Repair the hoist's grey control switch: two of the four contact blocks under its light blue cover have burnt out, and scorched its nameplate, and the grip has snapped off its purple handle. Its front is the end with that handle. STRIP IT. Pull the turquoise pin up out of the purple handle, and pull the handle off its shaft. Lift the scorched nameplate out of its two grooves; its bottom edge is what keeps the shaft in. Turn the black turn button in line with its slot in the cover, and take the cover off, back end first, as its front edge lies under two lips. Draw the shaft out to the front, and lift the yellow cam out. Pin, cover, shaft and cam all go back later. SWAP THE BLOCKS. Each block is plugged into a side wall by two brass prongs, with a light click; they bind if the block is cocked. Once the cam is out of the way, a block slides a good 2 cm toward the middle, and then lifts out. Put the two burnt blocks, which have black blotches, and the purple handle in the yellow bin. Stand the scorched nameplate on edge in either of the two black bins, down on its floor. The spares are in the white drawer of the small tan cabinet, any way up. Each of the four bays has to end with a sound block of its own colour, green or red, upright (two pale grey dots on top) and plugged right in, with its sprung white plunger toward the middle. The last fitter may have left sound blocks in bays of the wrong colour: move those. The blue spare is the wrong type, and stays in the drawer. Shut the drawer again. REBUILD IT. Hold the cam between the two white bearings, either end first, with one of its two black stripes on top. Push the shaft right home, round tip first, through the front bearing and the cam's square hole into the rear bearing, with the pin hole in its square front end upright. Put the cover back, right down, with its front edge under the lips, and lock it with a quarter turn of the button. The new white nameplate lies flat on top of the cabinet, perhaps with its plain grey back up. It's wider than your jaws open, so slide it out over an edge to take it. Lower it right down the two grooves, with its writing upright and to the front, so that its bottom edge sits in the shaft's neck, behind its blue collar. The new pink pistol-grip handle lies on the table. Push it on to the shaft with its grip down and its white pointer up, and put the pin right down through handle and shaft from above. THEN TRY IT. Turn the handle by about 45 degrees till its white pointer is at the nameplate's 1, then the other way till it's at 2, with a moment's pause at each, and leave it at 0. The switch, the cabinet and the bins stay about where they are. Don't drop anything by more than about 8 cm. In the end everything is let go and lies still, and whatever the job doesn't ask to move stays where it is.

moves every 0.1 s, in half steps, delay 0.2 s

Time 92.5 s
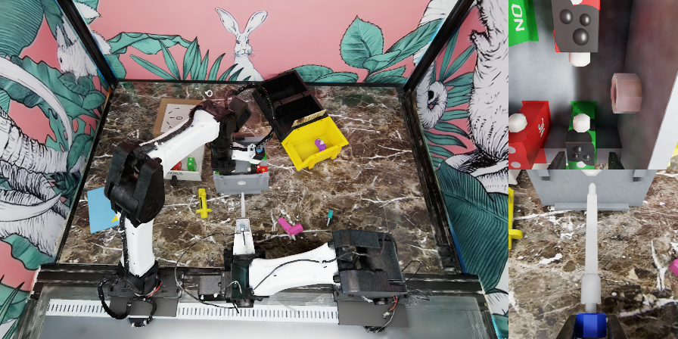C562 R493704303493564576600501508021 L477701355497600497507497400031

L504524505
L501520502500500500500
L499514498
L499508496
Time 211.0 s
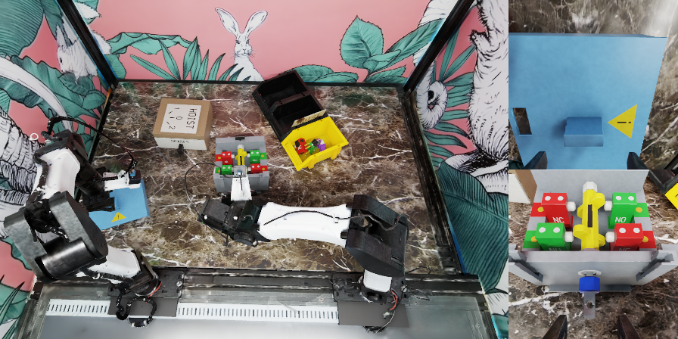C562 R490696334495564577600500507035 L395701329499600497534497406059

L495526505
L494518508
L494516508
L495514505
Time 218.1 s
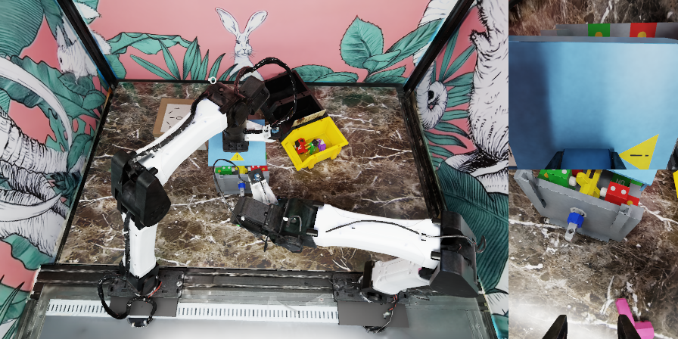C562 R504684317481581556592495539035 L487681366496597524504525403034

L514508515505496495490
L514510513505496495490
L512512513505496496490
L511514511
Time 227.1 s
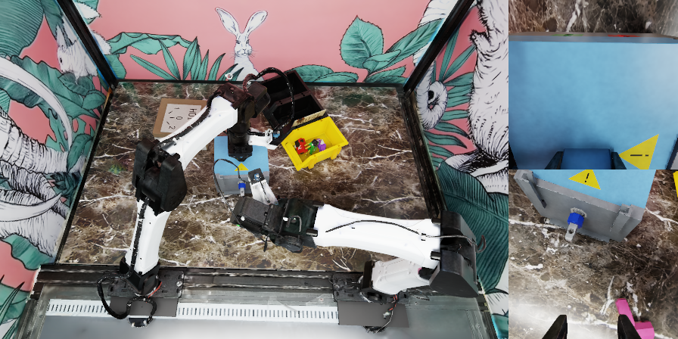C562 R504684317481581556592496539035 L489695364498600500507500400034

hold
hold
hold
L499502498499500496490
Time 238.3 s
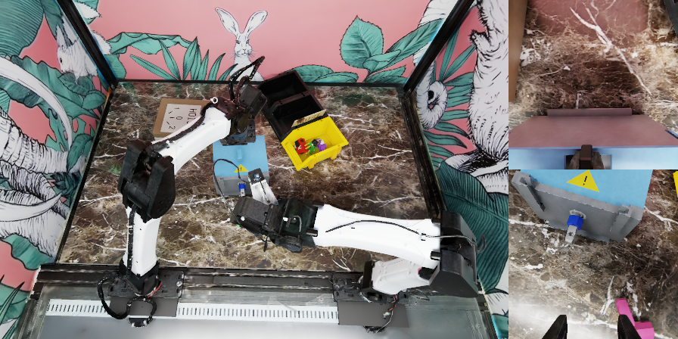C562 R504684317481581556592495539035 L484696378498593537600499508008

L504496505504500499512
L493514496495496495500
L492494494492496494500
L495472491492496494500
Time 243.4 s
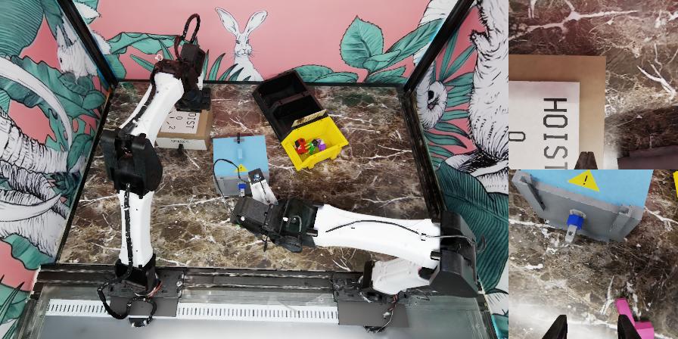C562 R504684317481581556592495539035 L453688400503595532600498495000

L502540499
L503516510508500500500
L503508510508500500500
L502506506506500500500
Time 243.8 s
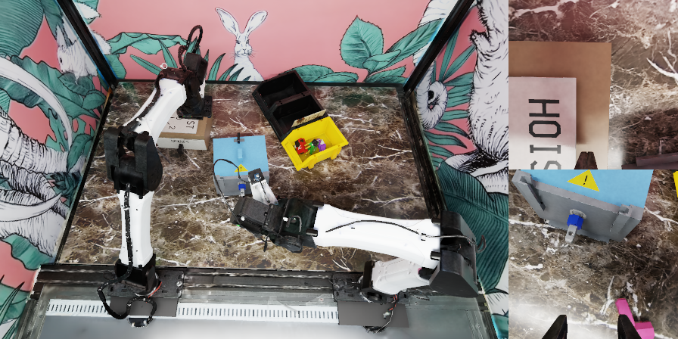C562 R504684317481581556592495539035 L453696399502596529600499495000

L499506502
L498510499
L496512493501500502500
L498506494
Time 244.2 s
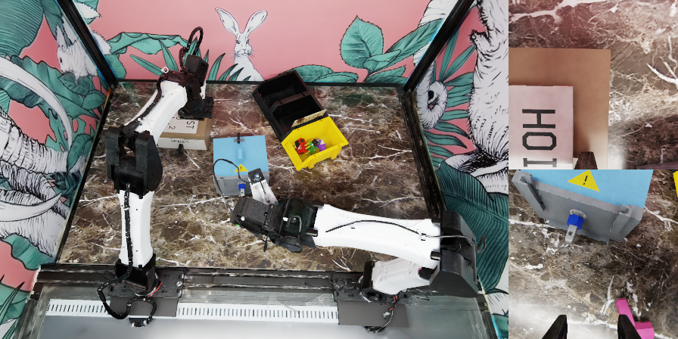C562 R504684317481581556592495539035 L453699400503595530600499495000

L498504492
L486504494
L473504493
L461504494
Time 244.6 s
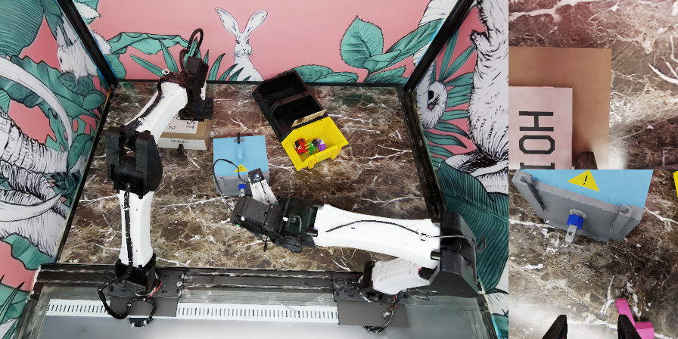C562 R504684317481581556592495539035 L453699400503595531600499496000

L446504494499500504500
L434504493
L435504491
L445504488
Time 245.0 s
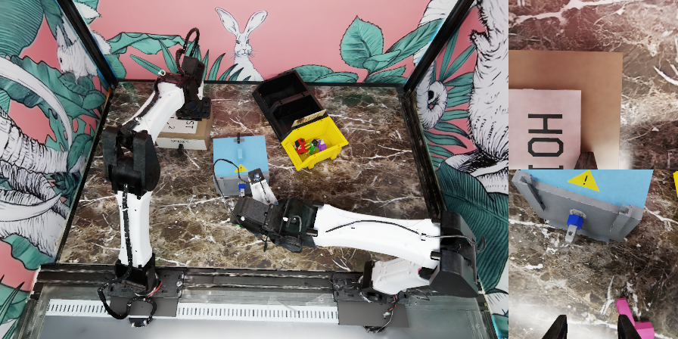C562 R504684317481581556592495539035 L449699401503595532600498496000

L461504486
L467504486497504503500
L469504486
L465504485
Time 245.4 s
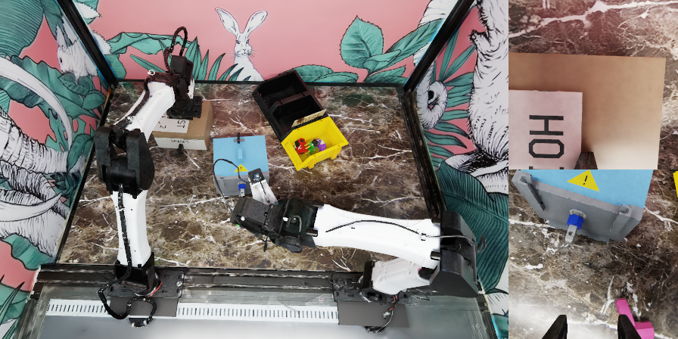C562 R504684317481581556592495539035 L444699402502595532600499497000

L463504485
L465504485
L467504484495500504500
L472504483495500504500
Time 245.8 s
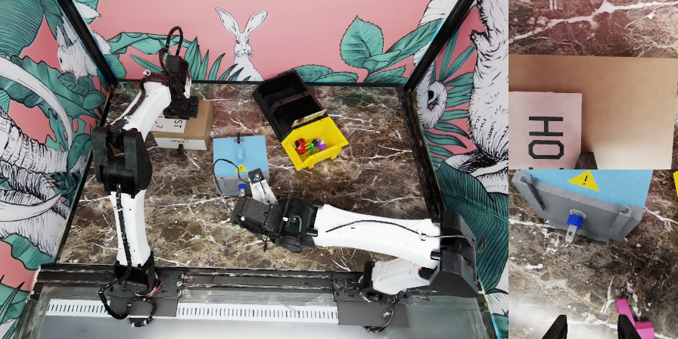C562 R504684317481581556592495539035 L441699402503595532600498496000

L479504483495502504500
L483504482495502504500
L487504483495502504500
L487504483
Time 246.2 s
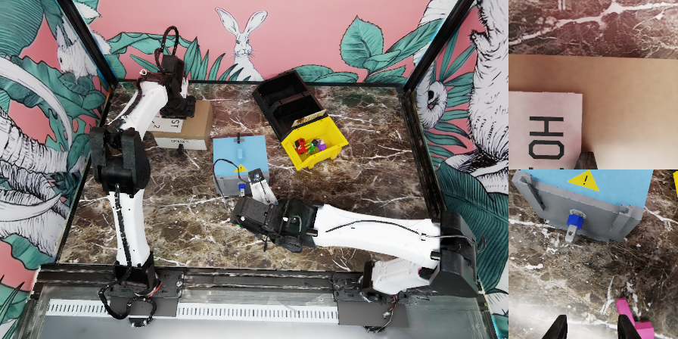C562 R504684317481581556592495539035 L439699402503595532600498497000

L487504483
L487504483
L488504485
L492504488
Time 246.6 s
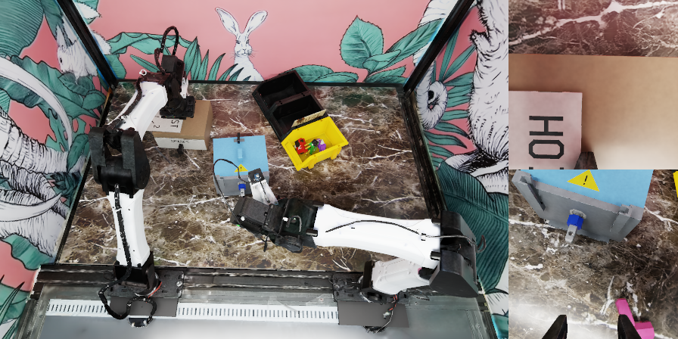C562 R504684317481581556592495539035 L438699402502595532600499496000

L495504491
L498502492
L498502494
L501502496
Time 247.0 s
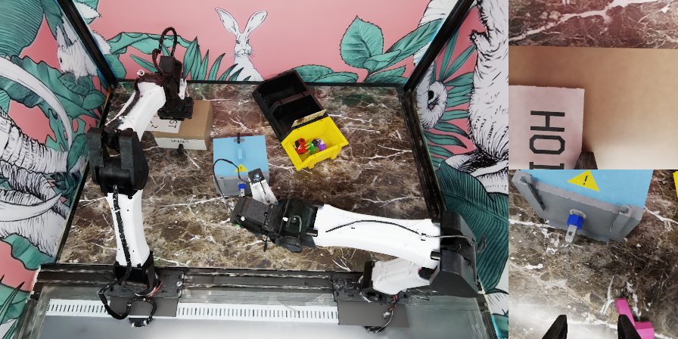C562 R504684317481581556592495539035 L437699401502595531600499496000

L501502496
L501504496
L501502498
hold
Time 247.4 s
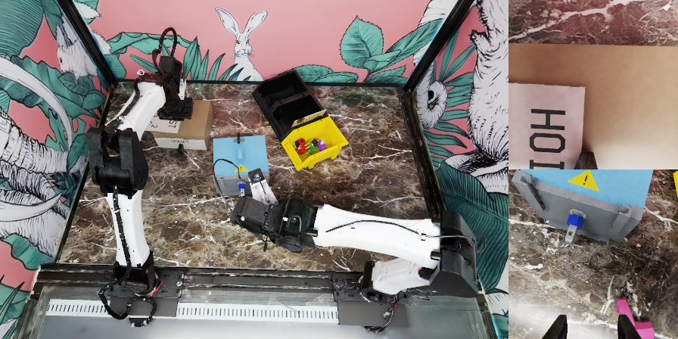C562 R504684317481581556592495539035 L437699400501595531600500496000

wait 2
L508478500
L515456500500500500500
L511432503508506506514
L509412518523514508506
L500414523535522513505
L495406526544530517500
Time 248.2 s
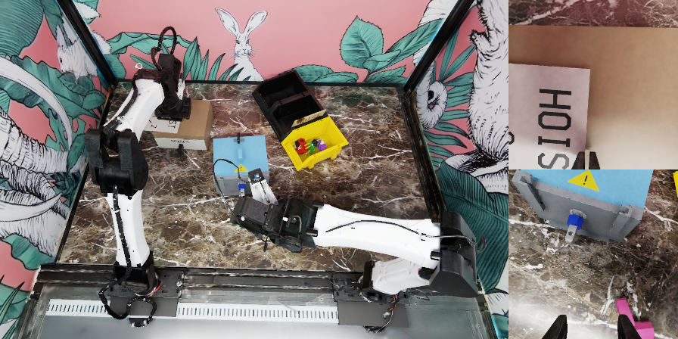C562 R504684317481581556592495539035 L436696397498597526600503495008

L488406530551536521505
L483408544556538524500
L478416549558538524500
L471420554561538525500
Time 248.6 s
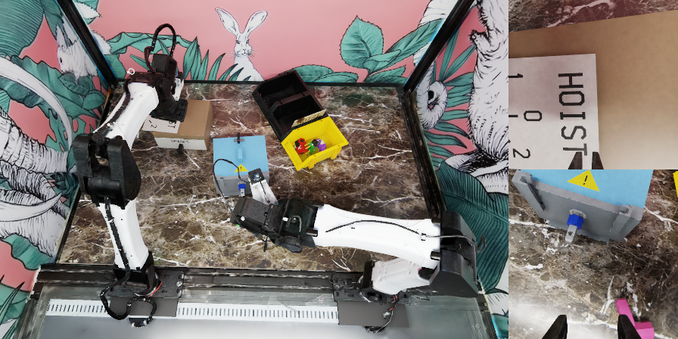C562 R504684317481581556592495539035 L433690394495594534598512483007

L463422554563538524505
L461416556565538524505
L464412558567540525500
L468410558567542525500
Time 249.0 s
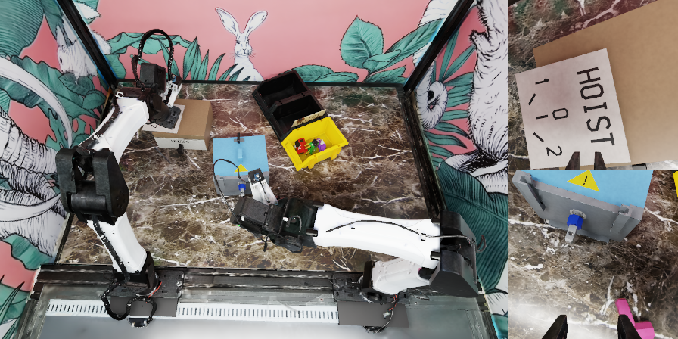C562 R504684317481581556592495539035 L427688392492588548591526468011

L470412558567544525500
L472414557569544525500
L472416555569544525506
L473416553569546525506
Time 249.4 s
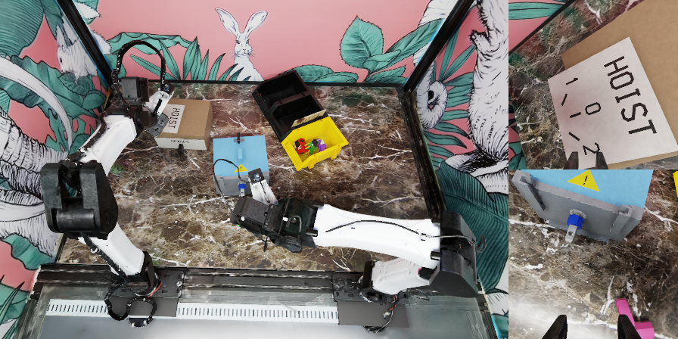C562 R504684317481581556592495539035 L419687392491578562581542459012

L473414553571548526505
L475412552574548528500
L478416549574548529500
L482416548574550529500
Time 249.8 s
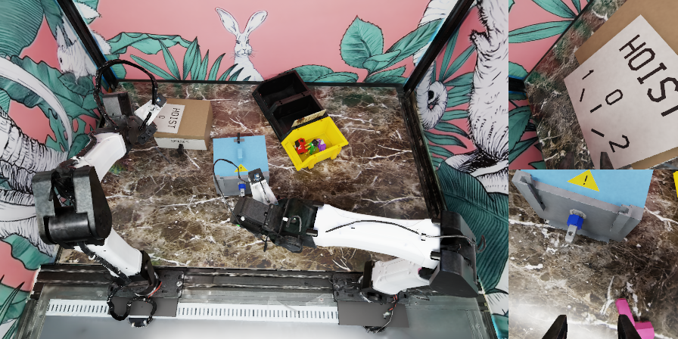C562 R504684317481581556592495539035 L411689392496567574568556453019

L484422548573550532505
L485434545571550532505
L490454540567550534500
L492462533567552534500
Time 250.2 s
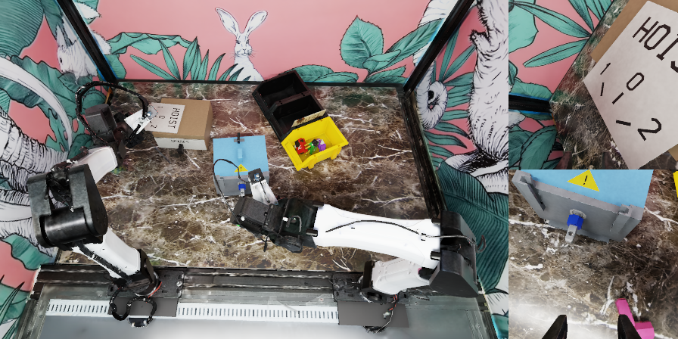C562 R504684317481581556592495539035 L404688393504552586554571455023

L496462530568552535500
L497460528568552537500
L505462526569550539506
L508466523569550539506
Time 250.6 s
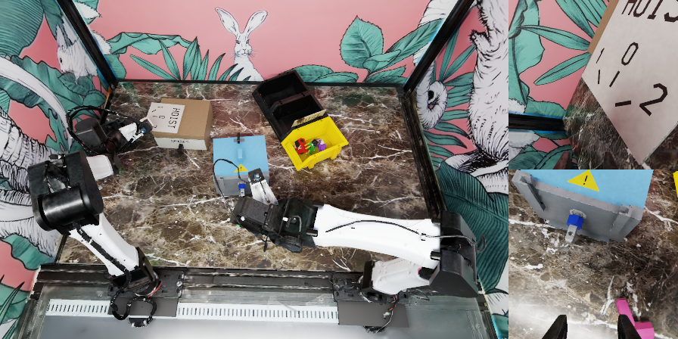C562 R504684317481581556592495539035 L399695395517536592536584460024

L514456519558540532500
L514450519556538530500
L512442522556536530500
L510450522554534531500
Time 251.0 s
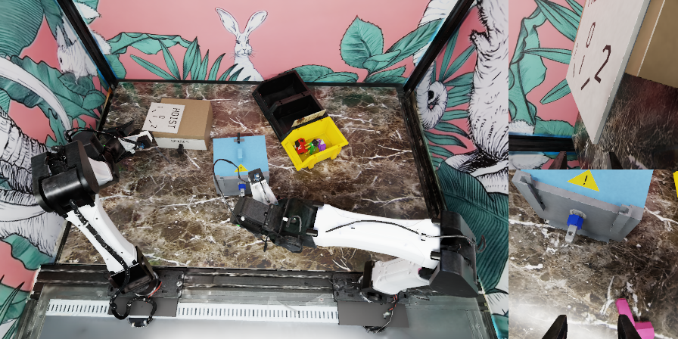C562 R504684317481581556592495539035 L399701395528525593524592468030

L508462514544528525500
L514462513539524522506
L516460514539524522506
L519464518539524522500
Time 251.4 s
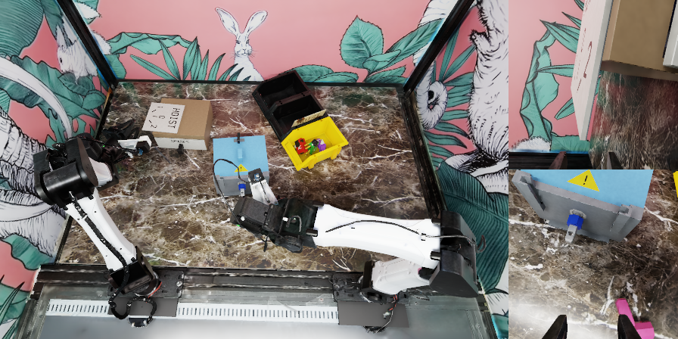C562 R504684317481581556592495539035 L399701397536516592514597478031

L519472516537524523500
L520476513535524522500
L517470510532520518500
L515466508529516515500
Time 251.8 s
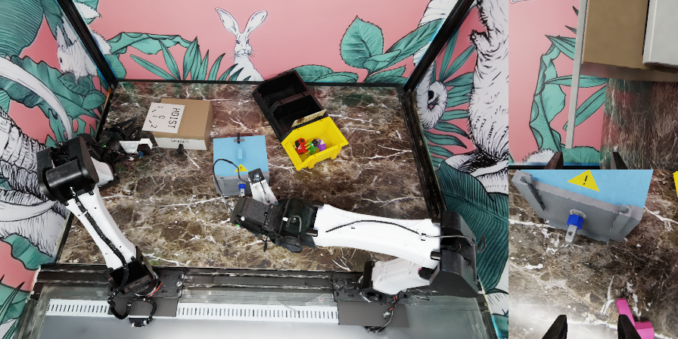C562 R504684317481581556592495539035 L400701398542510590507599485035

L512464507524512512500
L508466508522510511500
L508470508522510511500
L508470508520510511500
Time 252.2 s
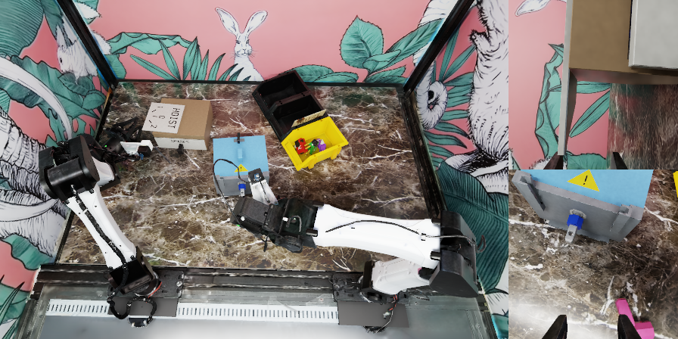C562 R504684317481581556592495539035 L401701398545508589504599489035

L508474506517508510500
L507480502512504507500
L504488501509502504500
L502494499
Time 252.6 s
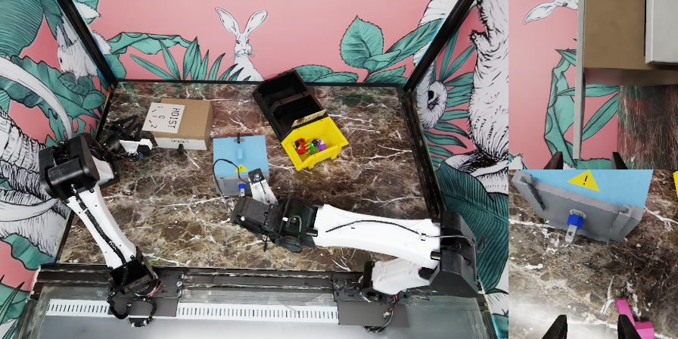C562 R504684317481581556592495539035 L401698399548504588501600495035

hold
hold
hold
hold
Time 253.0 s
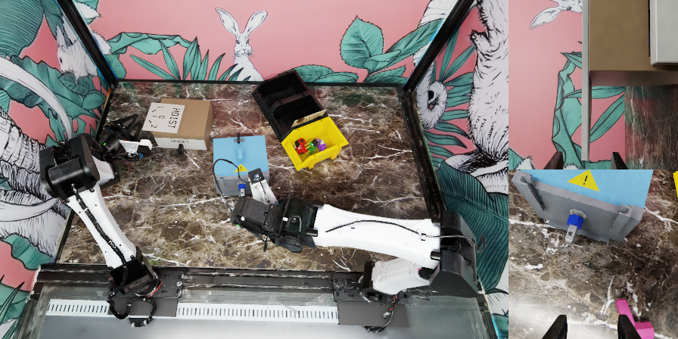C562 R504684317481581556592495539035 L402697399549502587499600499035

hold
L515502508
L527502515498496499500
L529502515
L529502517
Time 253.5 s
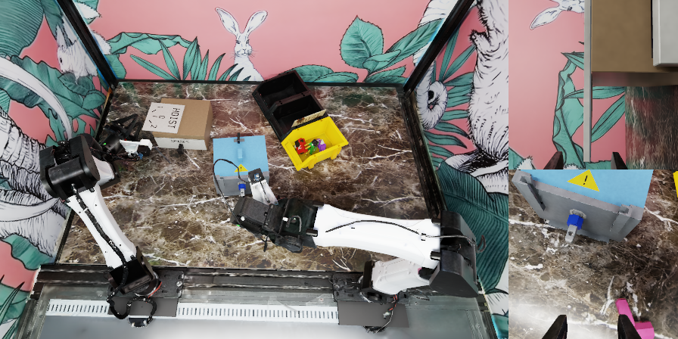C562 R504684317481581556592495539035 L403697400549501587499600499035

L520502513
L516502512
L510502508
L510504508
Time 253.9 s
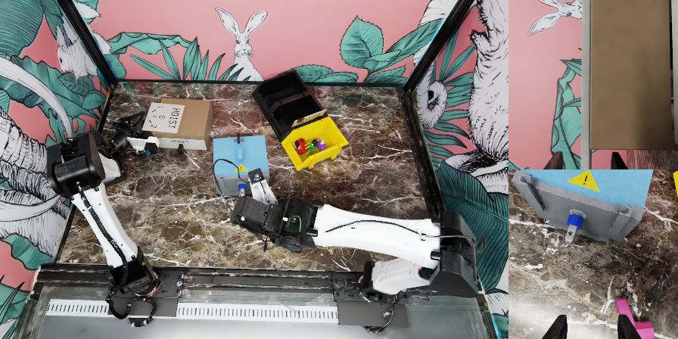C562 R504684317481581556592495539035 L408697402549501587499600499035

L510504508
L512502507
L512502505
L510502506498498499500
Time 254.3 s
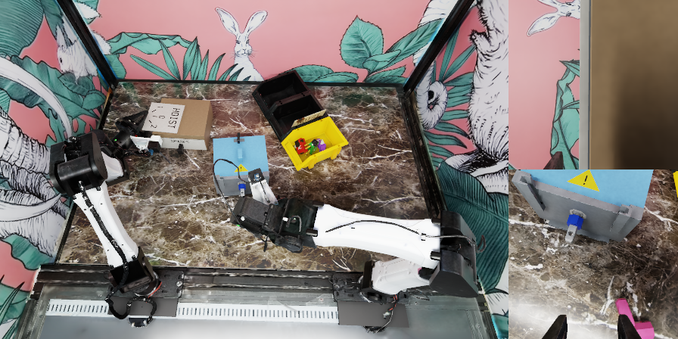C562 R504684317481581556592495539035 L410697403548501587499600499035

L509502504
L507502502
L505502503
hold
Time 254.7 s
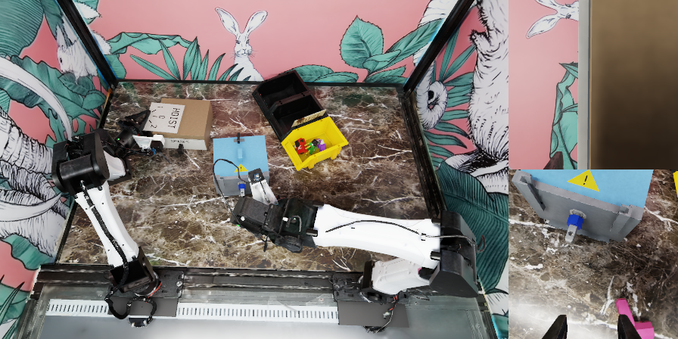C562 R504684317481581556592495539035 L412697403549501587499600499035

hold
hold
hold
L500502500498500499465
L502502499498500499465
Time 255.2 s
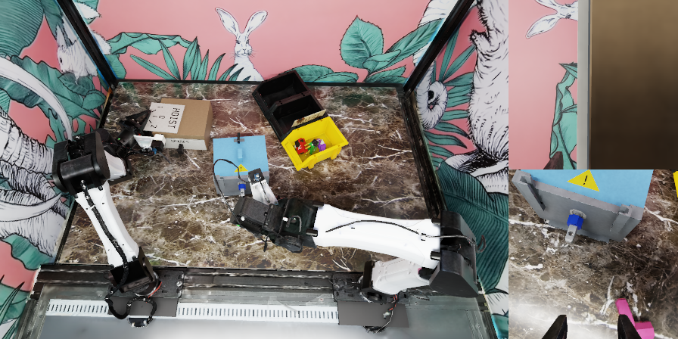C562 R504684317481581556592495539035 L412697404548501588499600499035

L499502498499500498486
hold
hold
hold
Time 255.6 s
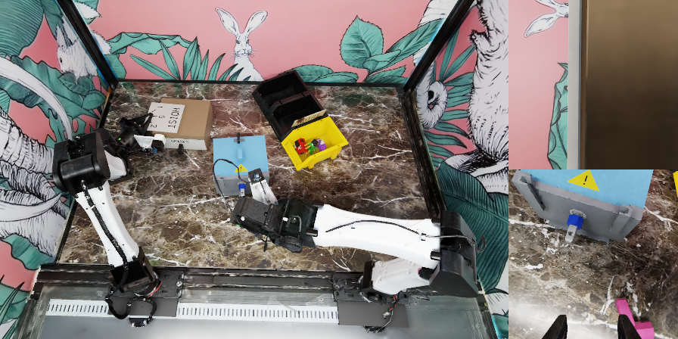C562 R504684317481581556592495539035 L412697404548502588500600498003

hold
hold
hold
hold
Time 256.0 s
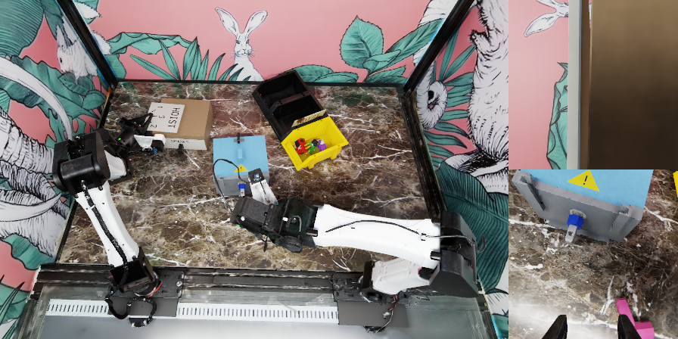C562 R504684317481581556592495539035 L412697404548502588500600498003

hold
hold
hold
hold
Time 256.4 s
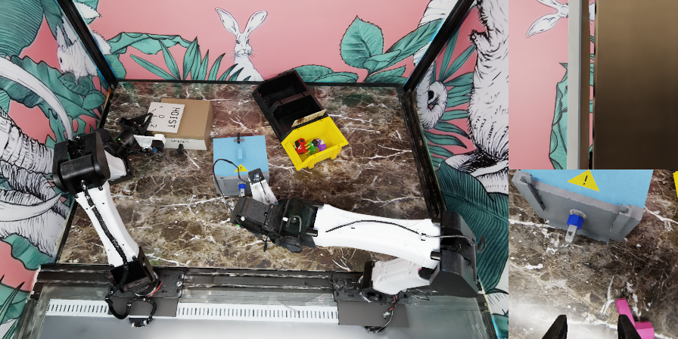C562 R504684317481581556592495539035 L412697404548501588500600499003

hold
hold
hold
hold
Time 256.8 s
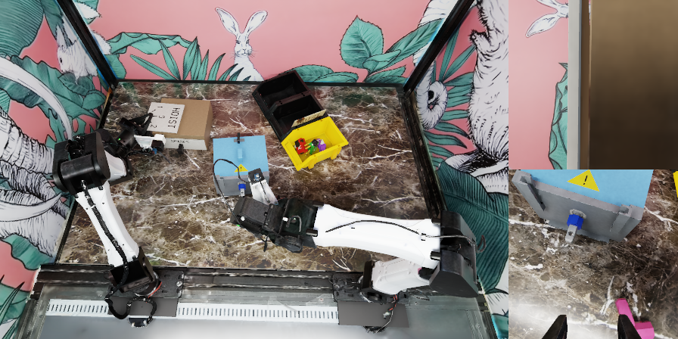C562 R504684317481581556592495539035 L412697404548501588500600499003

R513466509494498510500 L498468492
R524434518487496520500 L495434483
R542404534480494532500 L502398470499494498498
R552382546476492540500 L507366465503488495498
R546396541475486538500 L525376462506478492498
R535420530474480534500 L542410464503472487498
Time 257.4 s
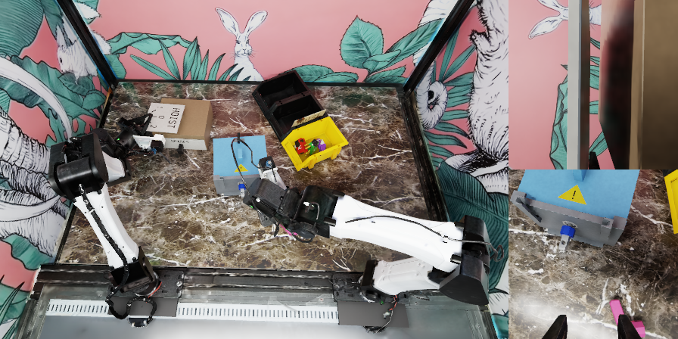C562 R510676323474581552593506536035 L413691400548503588501600496003

R526442520474476528500 L556446464498468484498
R521448523475474530500 L561456465499466482498
R517440531478476533500 L551444465506460484498
R514442536480476532500 L545436467510456485498
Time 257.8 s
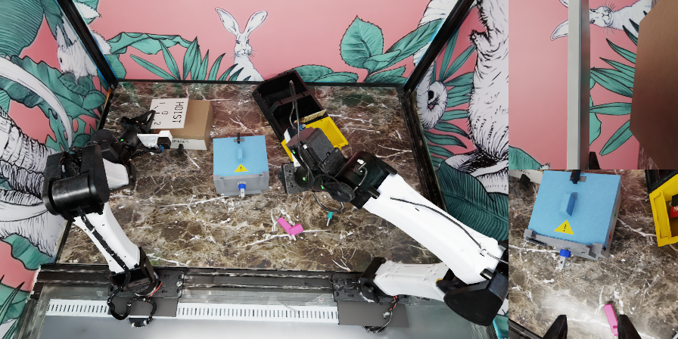C562 R519663333462581544591525533035 L422681393539502592507600495003

R505450540480474532500 L543434468512454484498
R501454543480474534500 L541434466512452484498
R498456546481476536500 L536434465514452482498
R489460551481476538500 L534438464512450482498
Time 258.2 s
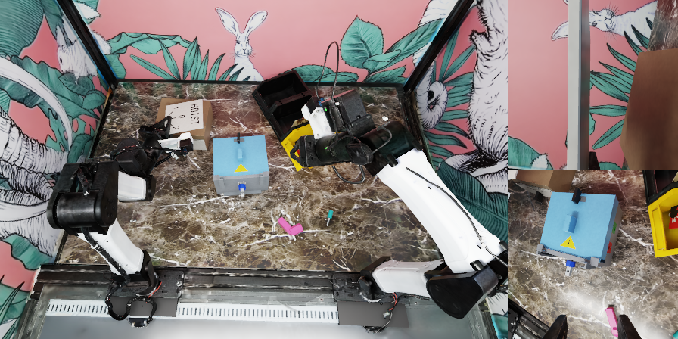C562 R526655345449578535585541532035 L438678385523503597515599493003

R480464555481478538500 L534444464511450480498
R474466557481478538500 L531450462509450481498
R461474556482480540500 L525456462507452481498
R451478555482482540500 L519458462505452480498
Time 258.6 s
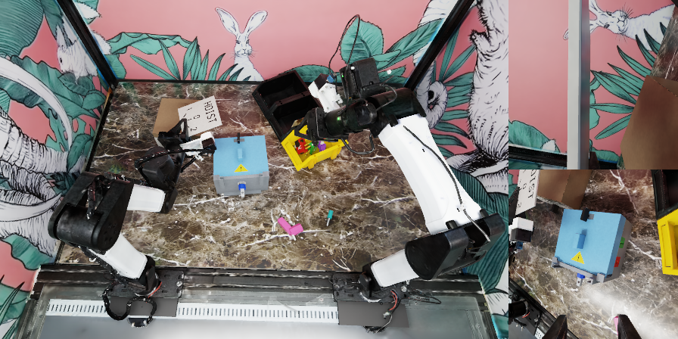C562 R527652356438574527578554531035 L449674380510500600521598498003

R447480550482484540500 L516456467505454482498
R437482548482486542500 L513452472507458481498
R432484546481488543500 L509446479510462483498
R429484544481490543500 L505452482508466483498
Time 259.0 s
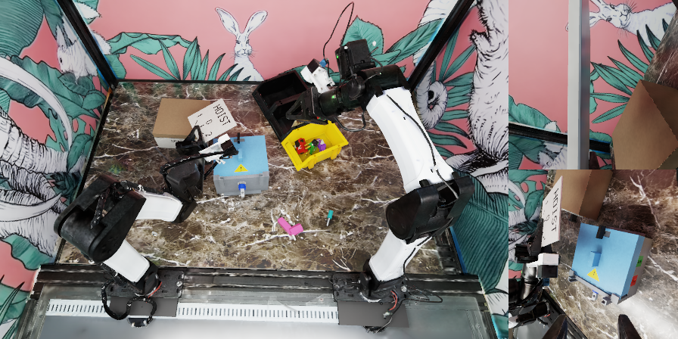C562 R520653369426566516567568529035 L459673373492501600527596501003

R418482543483490544500 L506460486506472486498
R411482537485490544500 L509468487505476488498
R408480529486490541500 L508474490504480491498
R427474520491490536500 L505478495502484493498
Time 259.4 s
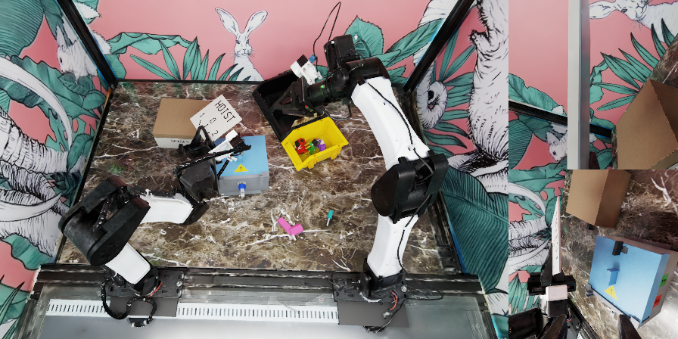C562 R513656376419557510558578522035 L462669370481499598531595507003

R438470515494492533500 L505480496502488493498
R447468510496492530500 L506478498503490495498
R448472508495492528500 L508480498503492495498
R449480504495490526500 L508482500503494495498
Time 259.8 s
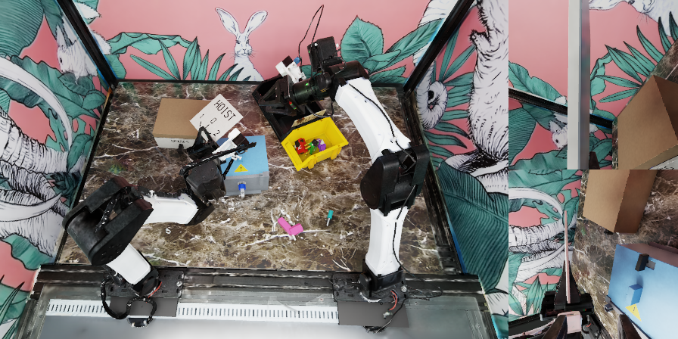C562 R503657380413549506549586517035 L462668368474499597533594509003

R457486503494490522500 L508482500503494495498
R465488501496490522500 L509480502503496495498
R469490500495490520500 L509480502
R474490497496490518500 L509480502
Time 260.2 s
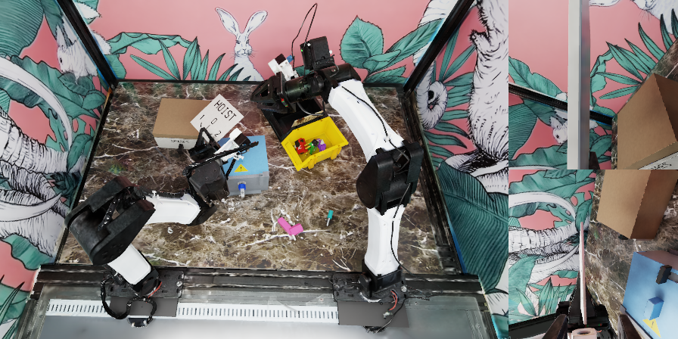C562 R497656382409542505542589515035 L463668367471500596533594510003

R479494493497490513500 L513480501503496497498
R483498492497490511500 L518478497503494495498
R487498491497490511500 L516478498503494495498
R487500491496490509500 L510478499503496495498
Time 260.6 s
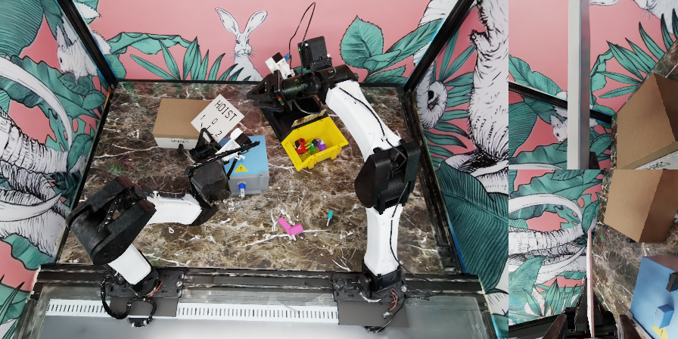C562 R495654382408539505539591515035 L464667367470500595534593511003

R489500491496490509500 L502482501
R490502492498492507500 L503484503
R494498493500494506500 L505482503
R496496495 L505482505
